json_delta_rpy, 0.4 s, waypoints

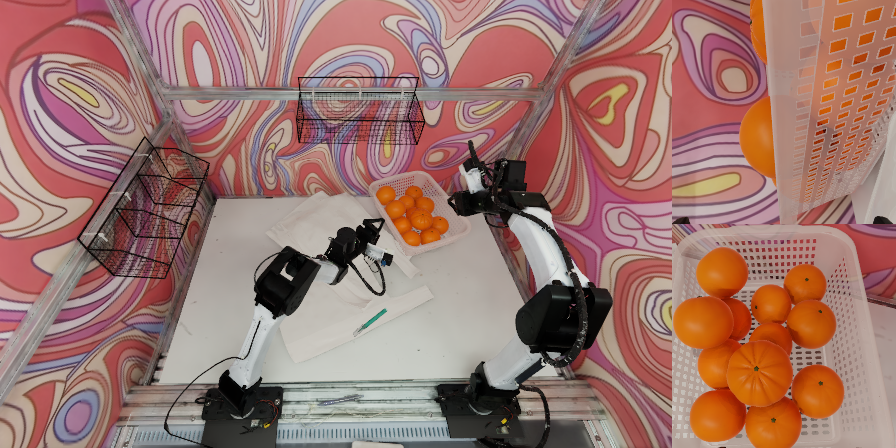R 474 -305 266, 72 21 -66, 28 -96 0, 51. L 490 -87 109, 68 -73 -9, -2 11 -99, 76. Camera -119 65 881, 63 -1 -77, -1 -100 0

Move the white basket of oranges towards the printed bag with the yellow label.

{"right": {"position": {"x": 63.4, "y": -22.3, "z": -31.3}, "rotation": {"roll": -0.7, "pitch": -3.1, "yaw": 3.0}, "grip": 0.54}, "left": {"position": {"x": 10.2, "y": -11.1, "z": -9.0}, "rotation": {"roll": 0.9, "pitch": 1.5, "yaw": 1.0}, "grip": 0.75}}
